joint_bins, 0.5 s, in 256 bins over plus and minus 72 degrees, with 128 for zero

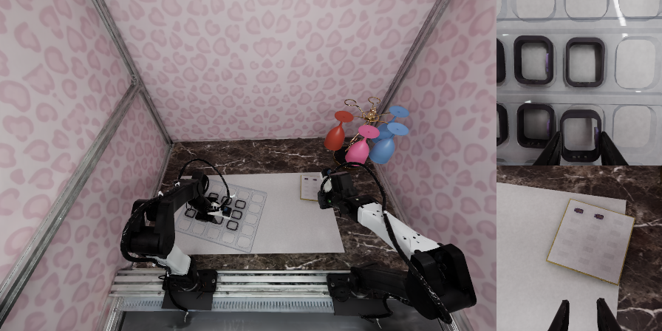R joints 16 72 42 -23 2 3, 315 -221 108, 58 12 -81, 21 -98 0, 27. L joints -3 92 51 -51 19 102, 240 233 39, -7 -34 -94, -97 25 -1, 37. Camera -117 36 887, 60 6 -79, 4 -100 -5

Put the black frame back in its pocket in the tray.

128 128 128 128 128 128 80 128 131 128 128 128 128 90
